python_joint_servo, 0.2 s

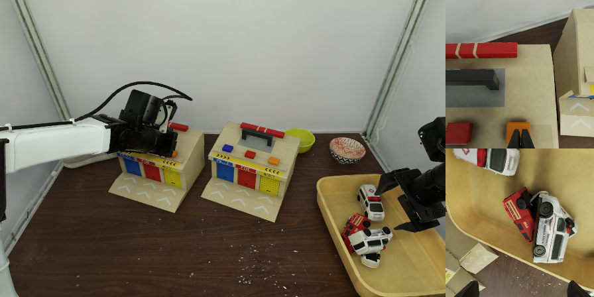R joints 2 63 57 -65 -12 76, 226 -359 172, 31 21 -93, -90 -26 -36, 74. L joints -30 105 81 -17 -7 -5, 457 153 178, 70 -28 -65, -37 -93 -1, 0. Camera -177 16 669, 78 -1 -63, -1 -100 0
right.servo_j([0.029, 1.092, 0.990, -1.134, -0.214, 1.330])
right.gripper.move(0.074)
left.servo_j([-0.532, 1.830, 1.412, -0.294, -0.114, -0.087])
left.gripper.move(0.000)

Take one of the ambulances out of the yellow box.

right.servo_j([-0.057, 1.110, 0.953, -1.220, -0.258, 1.289])
